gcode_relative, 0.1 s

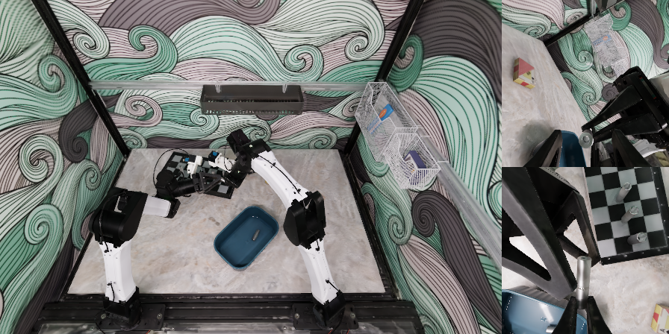R 410 14 190, 16 45 -88, 91 -41 -4, 11. L 423 54 191, 27 -96 6, -47 -7 88, 49. Camera -131 -64 909, 65 -1 -76, 0 -100 1

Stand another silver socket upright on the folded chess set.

T1 G91 G1 X0.0 Y0.0 Z0.0 A0.0 B0.0 C0.0 S0.0
T2 G91 G1 X1.9 Y2.0 Z1.2 A0.0 B-0.4 C0.1 S8.8
